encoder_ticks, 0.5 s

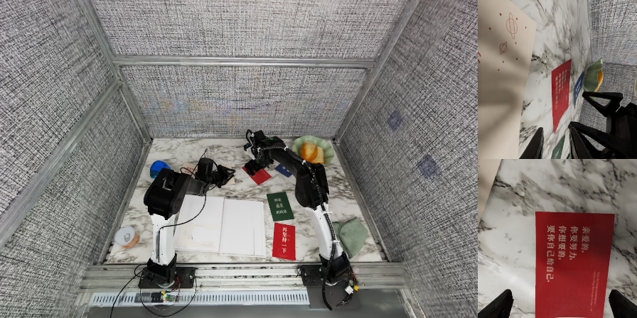R joints 27 139 125 -60 -2 -11, 477 -59 54, 23 15 -96, 60 -80 1, 90. L joints -17 120 57 33 33 -73, 452 62 48, 52 -74 -41, 24 -33 91, 25. Camera -141 52 868, 64 -2 -77, -2 -100 2
2352,3627,3467,1364,2023,1922,90,1851,3417,2702,2424,2422,1214,25

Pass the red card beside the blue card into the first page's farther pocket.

2348,3649,3472,1381,2031,1936,91,1849,3417,2681,2469,2423,1207,25
